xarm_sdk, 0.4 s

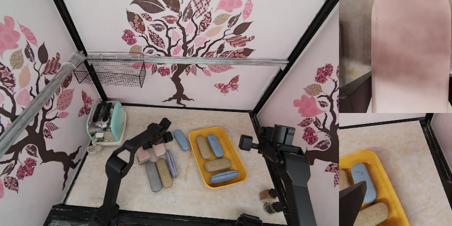R 315 -356 279, 70 -12 -71, -17 -99 -1, 86. L 417 129 24, 24 11 -96, 41 -91 0, 65. Camera -43 18 885, 64 4 -77, 6 -100 0
right.set_servo_cartesian([314.7, -356.4, 279.2, -179.5, -45.0, -10.2])
right.set_gripper_position(850)
left.set_servo_cartesian([417.3, 129.2, 24.4, -179.7, -15.6, 23.9])
left.set_gripper_position(640)

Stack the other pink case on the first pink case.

right.set_servo_cartesian([314.7, -356.4, 279.1, -179.5, -45.0, -10.1])
left.set_servo_cartesian([417.5, 129.8, 49.0, -180.0, -15.8, 23.9])
left.set_gripper_position(498)
